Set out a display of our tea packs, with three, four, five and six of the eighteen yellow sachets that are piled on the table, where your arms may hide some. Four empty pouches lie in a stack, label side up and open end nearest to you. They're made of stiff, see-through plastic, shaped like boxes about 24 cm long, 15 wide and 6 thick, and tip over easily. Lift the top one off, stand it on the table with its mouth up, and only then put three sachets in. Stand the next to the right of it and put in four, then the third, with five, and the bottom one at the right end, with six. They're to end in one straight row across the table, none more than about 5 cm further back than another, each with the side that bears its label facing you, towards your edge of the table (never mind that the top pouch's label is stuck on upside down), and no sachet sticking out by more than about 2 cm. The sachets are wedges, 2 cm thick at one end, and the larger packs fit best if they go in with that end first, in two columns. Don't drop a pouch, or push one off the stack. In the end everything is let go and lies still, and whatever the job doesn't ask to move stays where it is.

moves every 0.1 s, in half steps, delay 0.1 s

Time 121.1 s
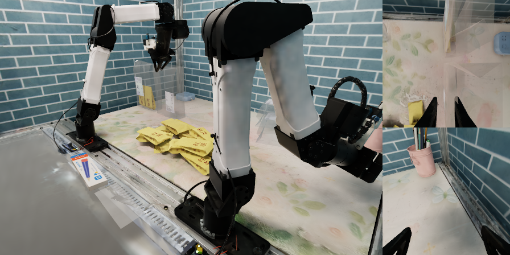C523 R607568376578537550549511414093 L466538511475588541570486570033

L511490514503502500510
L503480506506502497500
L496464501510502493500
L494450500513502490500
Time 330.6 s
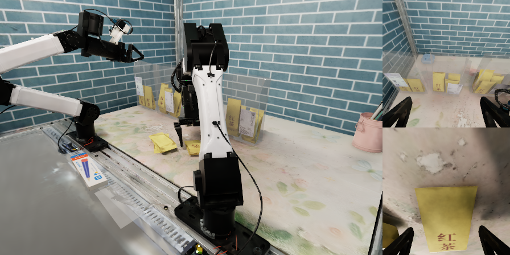C523 R502589428504597478598500518086 L447521485565526571574495433092

R500506500500500500460
R500504500500500500471
R500504500500500500488
R500504500500500500490
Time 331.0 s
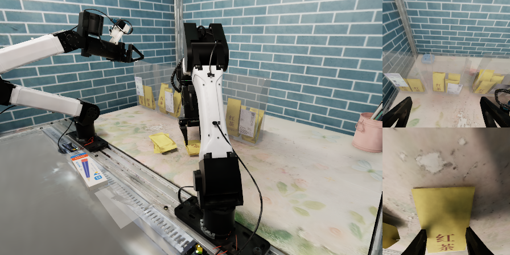C523 R502589428504597478598500518050 L447521485565526571574495433092

R500504500500500500490
R500504500500500500490
R499482501506500500490
R500460503513500502490
R504432504525502501490
R507404510537502501490
R515386524551506499490
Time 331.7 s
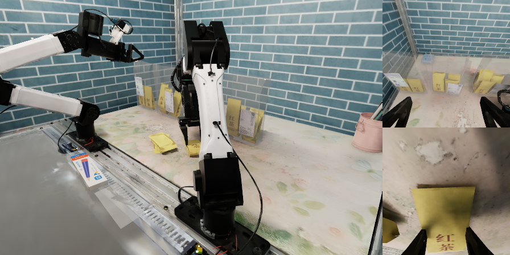C523 R503587426504598480598500518050 L447521485565526571574495433092

R522386537558510495490
R529398536561514492490
R533408538560516488490
R537410539561518486490
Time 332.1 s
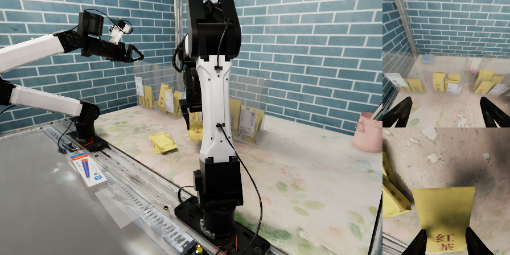C523 R505571428504600506599495514050 L447521485565526571574495433092

R538406544564520486490
R540402542566520485490
R541400541567520483490
R541396541568522482490
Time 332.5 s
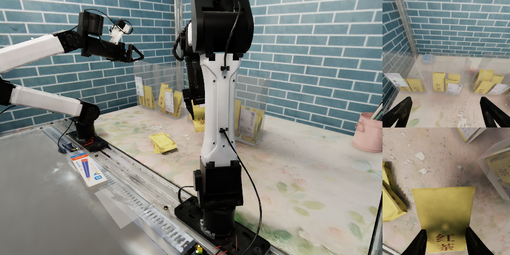C523 R509561430511595529599487506050 L447521485565526571574495433092

R543396539570522484490
R541392538570522484490
R541390538571522485490
R537384539573522484490
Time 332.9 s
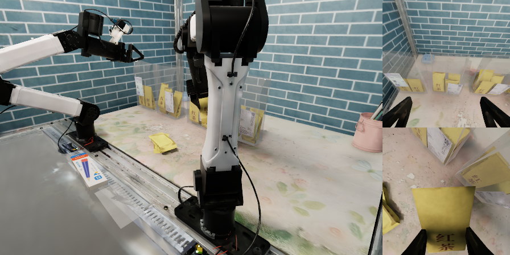C523 R515552431520584550598479496050 L447521485565526571574495433092

R537382539574522485490
R537378539575522487490
R533372538575520487490
R532366536577518488490
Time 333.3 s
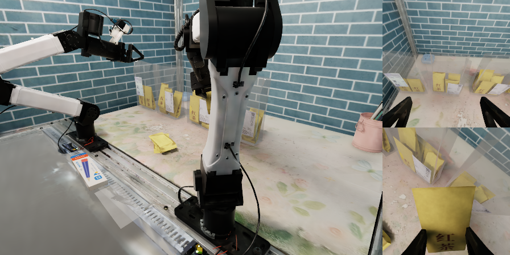C523 R519544434529570566596476484050 L447521485565526571574495433092

R530362535578518489490
R529358531578518489490
R530354526581518490490
R535350519581518490490
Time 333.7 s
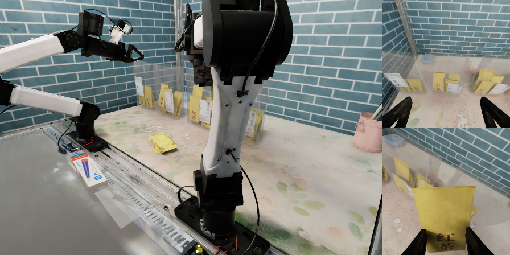C523 R523532438537546581593476471050 L447521485565526571574495433092

R538348511581518492490
R544344505582520494500
R551344499582522497500
R565354496579528499500
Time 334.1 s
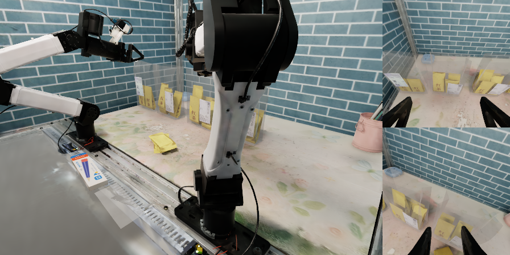C523 R527522440542525587590480462040 L447521485565526571574495433092

R500500500500500500500
R500500500500500500500
R492512500494498500500
R500482500507500502500
